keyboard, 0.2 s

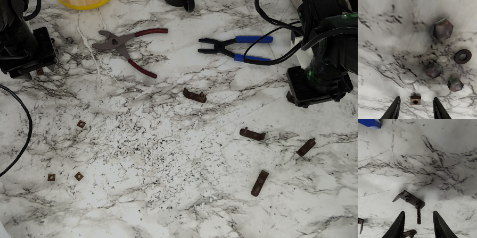R 239 825 347, 0 100 0, 98 0 21, 37. L -301 845 422, 1 100 -2, 93 -1 37, 43. Camera 858, -1 94 35, 100 1 0

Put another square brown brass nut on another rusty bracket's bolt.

L> d1 r2 w1
